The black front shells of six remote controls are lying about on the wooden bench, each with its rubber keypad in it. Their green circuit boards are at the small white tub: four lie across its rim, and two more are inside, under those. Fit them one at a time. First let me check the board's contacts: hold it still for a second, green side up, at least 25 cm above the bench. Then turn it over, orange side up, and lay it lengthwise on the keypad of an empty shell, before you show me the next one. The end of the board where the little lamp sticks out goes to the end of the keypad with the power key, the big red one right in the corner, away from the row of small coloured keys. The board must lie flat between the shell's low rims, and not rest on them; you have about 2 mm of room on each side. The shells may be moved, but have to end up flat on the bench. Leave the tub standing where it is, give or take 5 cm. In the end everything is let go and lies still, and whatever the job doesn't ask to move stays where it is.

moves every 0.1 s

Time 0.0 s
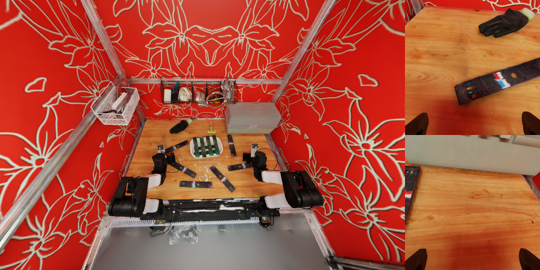C551 R594697368514545588598483492093 L437696366487545588599498516093

R499492500500500500460
R497483500500500500460
R476472501497498502470
R456461505495497503491
R435465506491497504495
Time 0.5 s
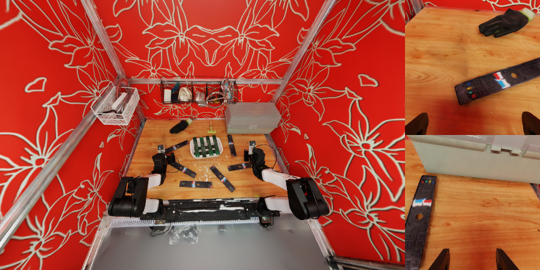C551 R584688370508546588599485499046 L437696366487545588599498516093

R431479501485499504500
R433495496481501503500
R436503495479503502500
R437505495480503502500
R436501496481503502500
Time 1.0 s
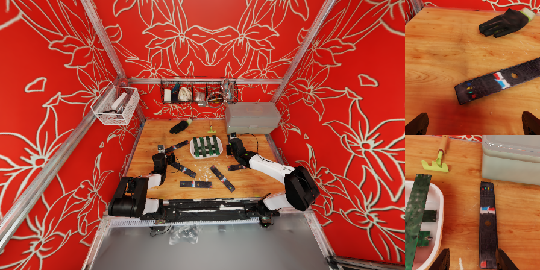C551 R551681373497562578599492510046 L437696366487545588599498516093

R435499496482502503500
R434499497483502503500
R433501496483501502500
R432503495483500502500
R430505494482499502500
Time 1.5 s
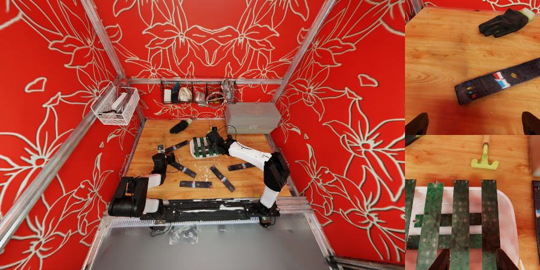C551 R520679376491574566599500514046 L437696366487545588599498516093

R430506493482498503500
R437509492483498502500
R445512491483498501500
R465516489486498499500
R479517489488499498500
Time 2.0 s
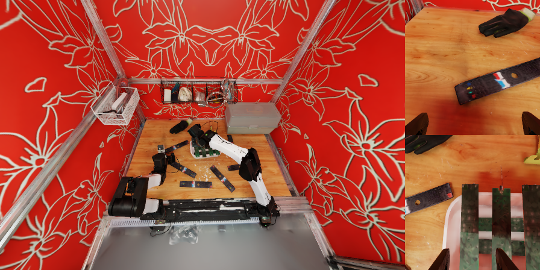C551 R494680378484582554598508518046 L437696366487545588599498516093

R495515488491500497500
R498508492495501498500
R500504493497500499500
R499502495
R498502495
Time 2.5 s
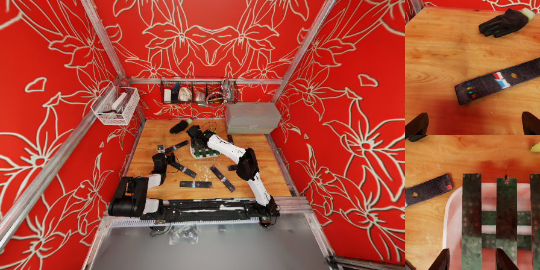C551 R493683377485585550598508517046 L437696366487545588599498516093

R499501496
R499501496
R499501497
hold
hold
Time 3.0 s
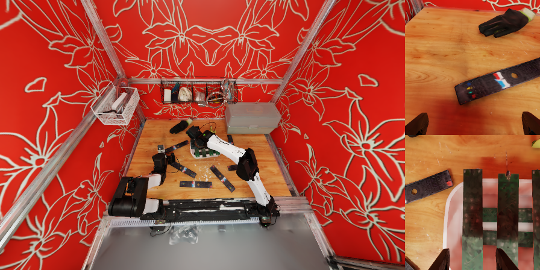C551 R493683375485586549598507517046 L437696366487545588599498516093

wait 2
R498503499499500499500
R497507496499500498500
R497518495497500496500
R499530493495500494500
R501535496495501493500
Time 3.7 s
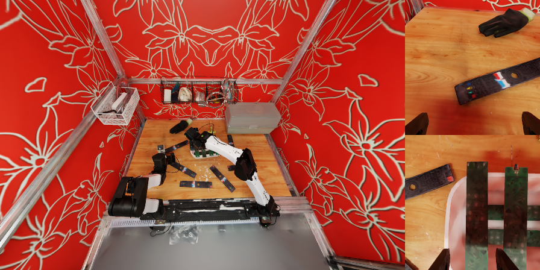C551 R492688374487588546598505517046 L437696366487545588599498516093

R503535498495501493500
R503525499497501495500
R503515500499500496500
R502505501
R502502501
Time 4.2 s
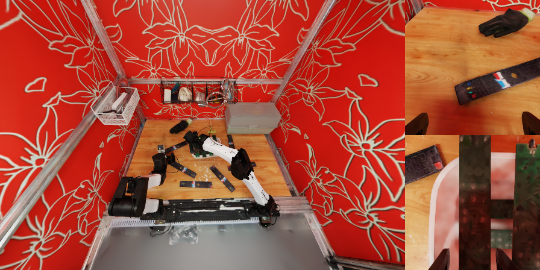C551 R492696373492590542599501517046 L437696366487545588599498516093

R502502500
R502502501
R502502501
R502502501
R502502501
R502502501
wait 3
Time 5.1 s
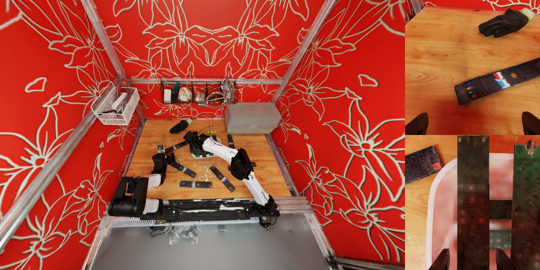C551 R493696374493590543599500516046 L437696366487545588599498516093

hold
R500501499499500500474
R500501499499500500474
R500501499499500500486
R500501499499500500491
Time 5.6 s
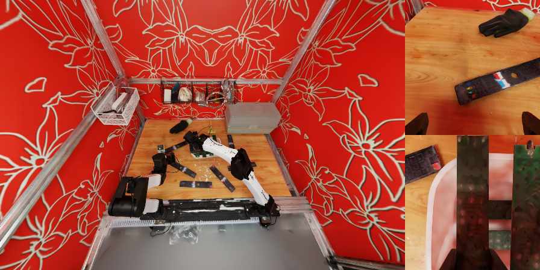C551 R493696374493590543599500516030 L437696366487545588599498516093

R500501499499500500491
R500501499499500500490
hold
hold
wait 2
R500494499 L500491500500500500460
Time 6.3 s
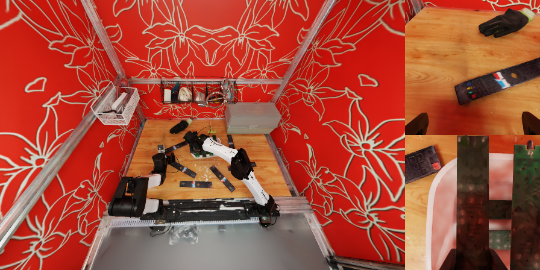C551 R493696374493590543599499516030 L437696366487546588599498516085

R500488499 L501483500500500500460
R506474497 L512464497499505491478
R511460496 L524449496499510482500
R518451492501498502490 L539447492496517472500
R523442489502497503490 L551459485491522465500
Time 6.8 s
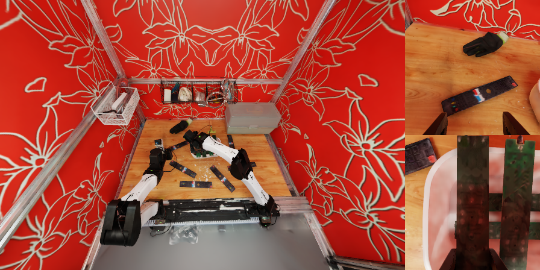C551 R495693371497592539598496518030 L444676366503541591598482505054

R528435486503496504490 L557476479485526460500
R531431485504496505490 L562480477484528458500
R533436485504496505490 L565475476486529456500
R535444485504496504490 L568466477489529455500
R535449483503495504490 L569460478491529454500
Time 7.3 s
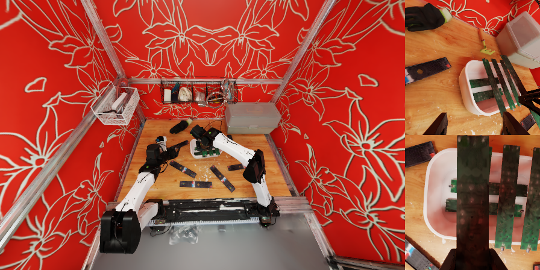C551 R506675364493591540597497523030 L465668359550541576576437484054

R535451482503495503490 L569456480493528454500
R535450482503495504490 L567453482495528456500
R535450482503495504490 L564453483496526457500
R536451481503495503490 L556458484497524461500
R537452480502494503490 L551460485498521465500
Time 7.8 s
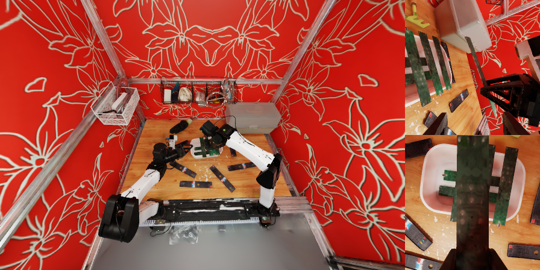C551 R517660357490591540596498528030 L489658354584513553529407478054

R535455480502495503490 L546459487500518468500
R534458480502495502490 L543458487502516471500
R526465485502496502490 L535463490503512477500
R518469489502497503490 L526469492504508483500
R511474495503498504490 L513473496505503488500
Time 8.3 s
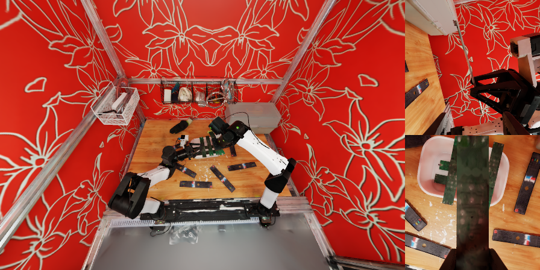C551 R526651352489592538594497533030 L505651350593491536498402480054

R507478497503499504490 L505477499505500492500
R506481498504500505490 L501482502504499495500
R505482499504500505490 L500487502503499497500
R504483500504500505490 L501489502503499498500
R504483500504500505490 L501490502503499498500
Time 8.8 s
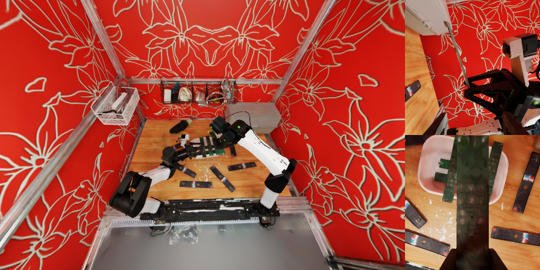C551 R527650351489592538594497534030 L505648350592487536494403479054

R504483500504500505490 L501491502503499498500
R502486500504500504490 L500493501
R500492501503500503490 L500497501
R498499502
R497503503
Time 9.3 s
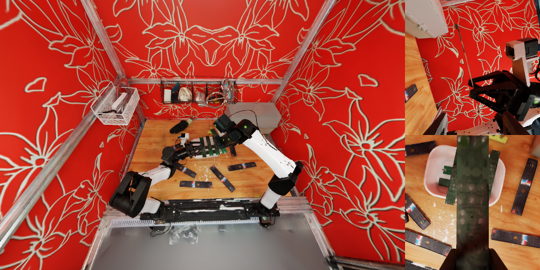C551 R528645351485590541594500534030 L505646350592484536493403476054

R498504502
R499505501
R500505500
R500505500
R500504500
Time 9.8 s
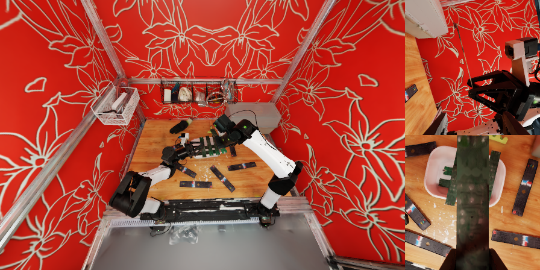C551 R527645351485590542594500534030 L505646350592484536493403476054

R500503500
R500503500
R500502500
hold
hold
hold
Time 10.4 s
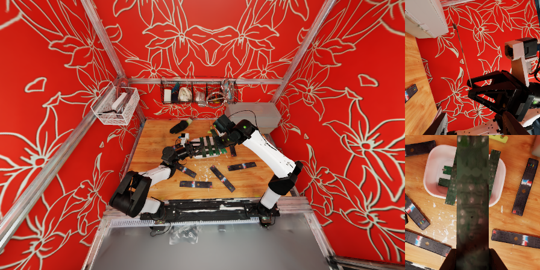C551 R528646351485590541594500534030 L505646350592484536493403476054

hold
hold
hold
hold
hold
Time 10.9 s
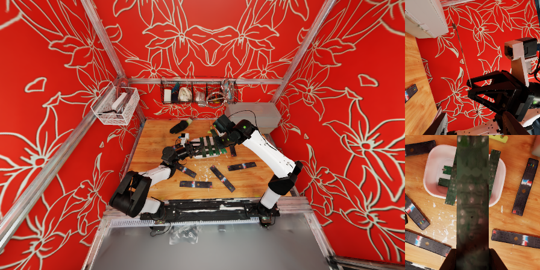C551 R528646351485590541594500534030 L505646350592484536493403476054

hold
hold
hold
hold
hold
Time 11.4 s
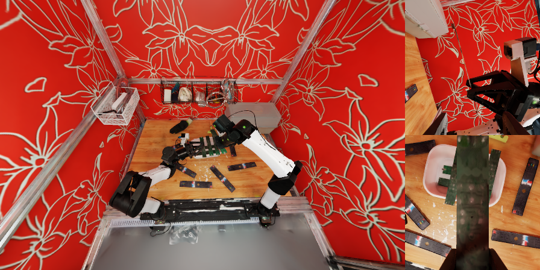C551 R527646351485590541594500534030 L505646350592484536493403476054

R498500498499500506490
R497500497498500512490
R493501493497499525490
R490497490497499538490
R484489488498499548490
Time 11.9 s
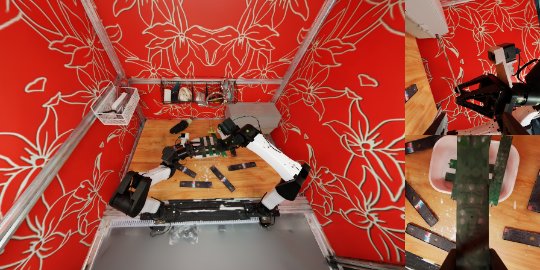C551 R529653349471589535593519531030 L505646350592484536493403476054

R476481490500499554490
R468478492500498556490
R466479493500497556490
R467476494501496554490
R470472494502496551490
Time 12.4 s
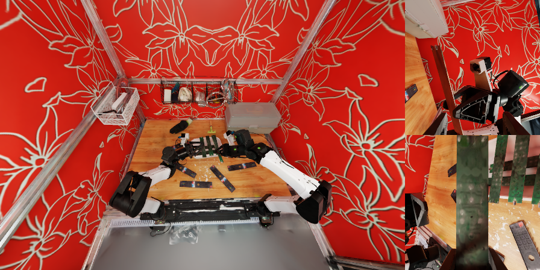C551 R525658345429562532570568522030 L505646350592484536493403476054

R472466494504496548490
R476464494505496545490
R478463492505496542490
R481463491505497540490
R483462491506497536490
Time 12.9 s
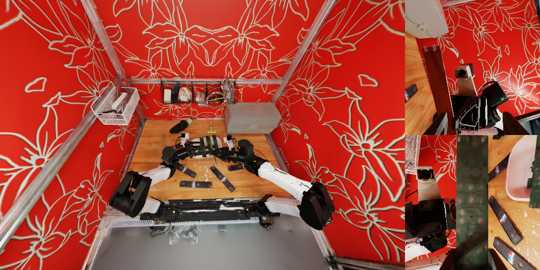C551 R518658343410528533535592518030 L505646350592484536493403476054

R485464491506497534490
R485467491507497527490
R487473491506497521490
R492474492506497515490
R497477494506499511490
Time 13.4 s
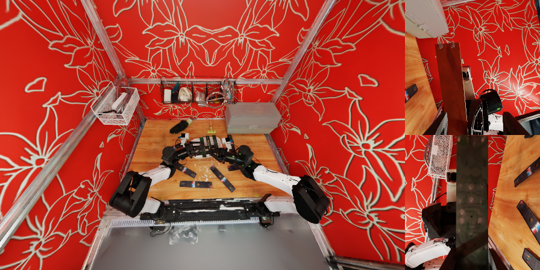C551 R513653342405506532512597519030 L505646350592484536493403476054

R500484494505499507490
R500490494504499505490
R500493494504499503490
R500494494504499503490
R500495495503499502490
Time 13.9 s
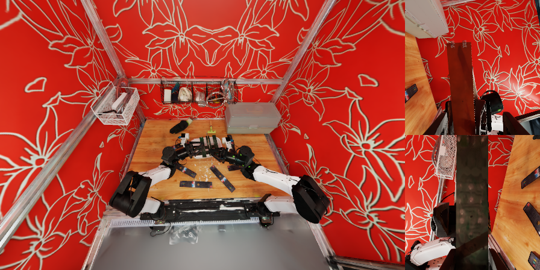C551 R513651341405502532509597521030 L505646350592484536493403476054

R501495496503499502490
R501495498
R501496498
R501497499
hold
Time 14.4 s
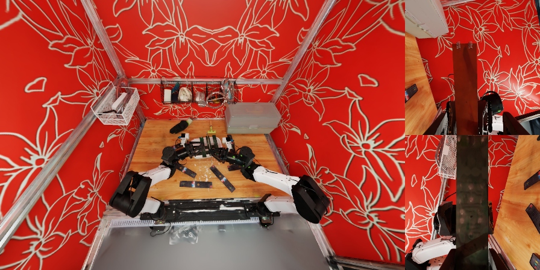C551 R513650341405500532507597523030 L505646350592484536493403476054

hold
hold
hold
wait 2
L505501501
L509503502
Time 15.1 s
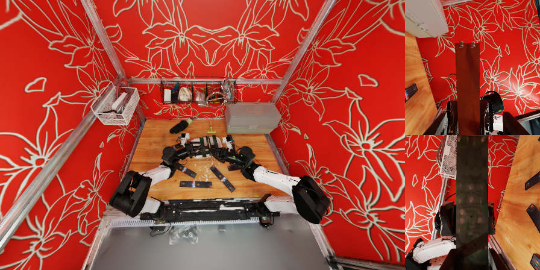C551 R513650341405499531507597524030 L506647350592485535493403477054

L517503505
L522502508
L519498508501497499500
L513497507501496499500
L503497507501495499500
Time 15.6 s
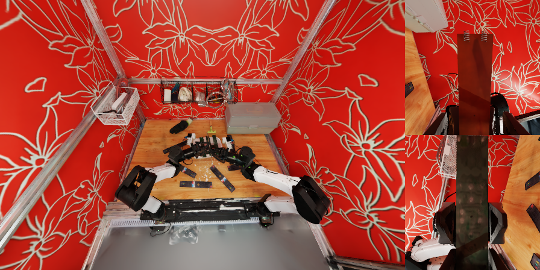C551 R513650341405499531507597524030 L514647350593485534492403478054

L500499506501496500500
L498500506501496500500
L498500504
L498500504
L499500503
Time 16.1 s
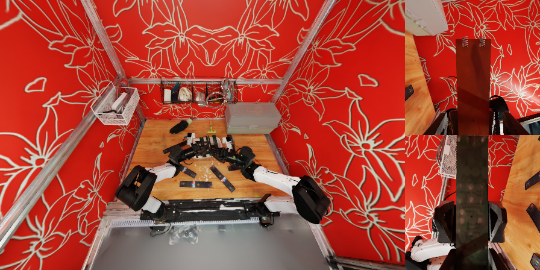C551 R513650341405499531507597524030 L514647351592484536492403477054

L499500502
hold
hold
hold
hold
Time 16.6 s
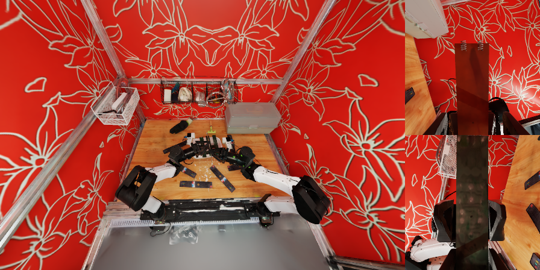C551 R513650341405500531507597524030 L514647352591484537493403477054

hold
L500501500500501500464
L500501500500501500464
L500501499500501500480
L500499499500501500489
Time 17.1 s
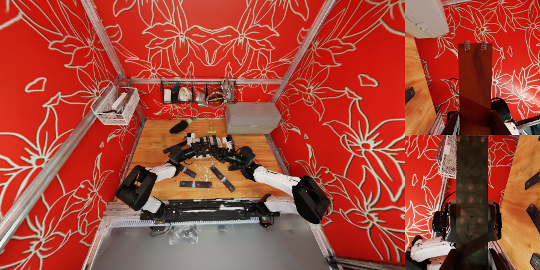C551 R513650341405499531507597524030 L514647352592484537493403477030

L500499499500501500489
L500499499500500500489
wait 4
R500500500499500500521
R500500500499500500521
R501501501499501500516 L499499500
R501500502 L498498501
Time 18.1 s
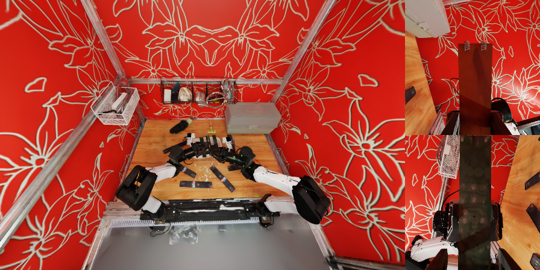C551 R513650341405499531507597524050 L514648352592485537493403478030

R509500503 L489500499503498502490
R516500504 L480503498505497505490
R517505509500502493500 L471512495512492517490
R514511512499502487500 L466520493518488527490
R504518514499501480500 L469528491522489536490
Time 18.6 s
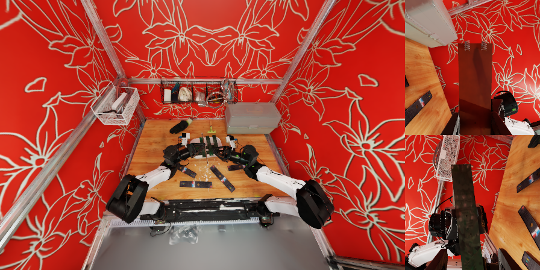C551 R519651343406505534514596524050 L506648350590492543509407465030

R498518516500501477500 L471537493522490542490
R495522519501502473500 L472548497521493548490
R494531522500504469500 L471553498519495552490
R493541526498506465500 L471550498520501554490
R492546526498507462500 L470545496520506556490
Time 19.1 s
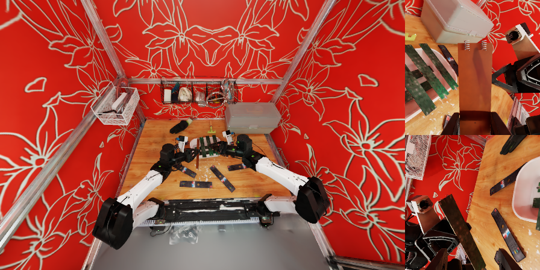C551 R516654351412531537542587525050 L497659348582527551556439443030

R492547525499507461500 L469544494519514556490
R494546526499508461500 L469545492517519556490
R495546526500508460500 L468546490515525554490
R496545526500508460500 L469549488512530553490
R497545526500508460500 L469549487509535550490
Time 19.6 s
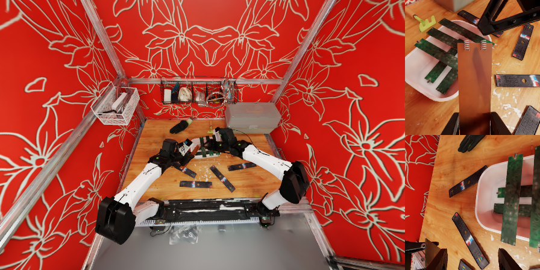C551 R509666361436564542576562521050 L488672347564563543559495420030

R498544525500508460500 L470545486507540548490
R499546525501508460500 L470543486504544543490
R500546524501508460500 L471542485501547540490
R502548521501508462500 L471543484498550535490
R503548519500507463500 L471544482495553531490
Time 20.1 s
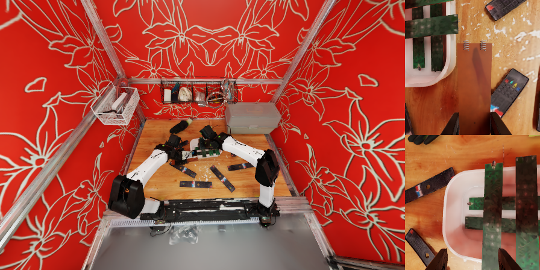C551 R502679371470584546595526516050 L480688345542589519505518402030

R508541512500506471500 L472547482493552525490
R511533507500505479500 L474549483491550521490
R514522501500503486500 L480542484492536514490
R510512502501502491500 L486532487494524508490
R506509501500502493500 L491517490496512504490
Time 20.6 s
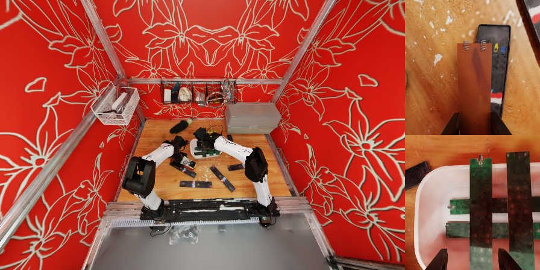C551 R504687373486587546599509513050 L474703343526597498456510411030

R505510501500501493500 L493511490496506502490
R504510501500501494500 L493510489495502502490
R503510501500501495500 L493510488493500502490
R502509500500501495500 L493510487493499502490
R501506499500500497500 L494509487493499502490
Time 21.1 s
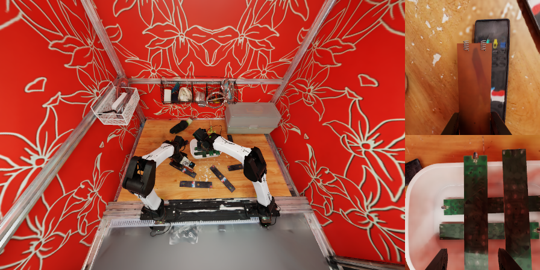C551 R505689373490588546599505512050 L473704343525597498452511413030

R500502500 L494508488493499501490
L496505491495499501490
L498502494496499501490
L500500495
L501500497
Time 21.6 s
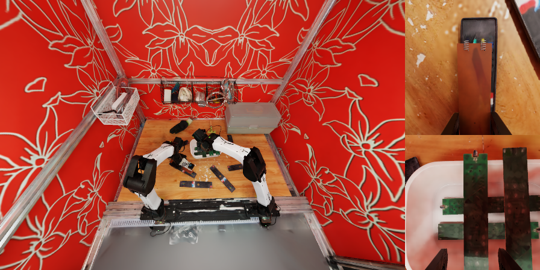C551 R505689373491588547599504512050 L471705341523597494452506412030

hold
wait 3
R502502502499501500500 L503500500
R504504503 L505500499500501500490
R504510503498500498500 L507503498499501500490
R503516501497500497500 L508506497498501500490
